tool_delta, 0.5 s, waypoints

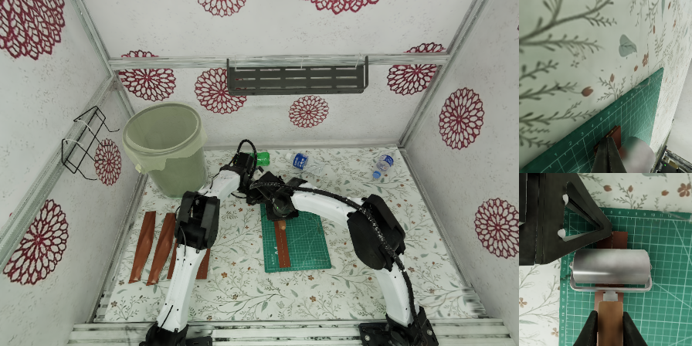R 56 822 497, -4 94 33, 99 0 12, 23. L 34 857 583, 72 69 3, 69 -72 -4, 0. Camera 878, -1 77 64, 100 2 0

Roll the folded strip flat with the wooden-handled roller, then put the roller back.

R447529436517509474477 L500515481504497496500
